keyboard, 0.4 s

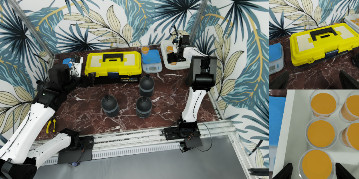R 262 763 705, -10 84 53, 98 1 18, 72. L -259 573 446, 25 47 85, 96 0 -28, 86. Camera 852, -2 86 51, 100 2 0

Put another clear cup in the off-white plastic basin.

R> a53 r11 w25 i1 e4 x1 L> x1
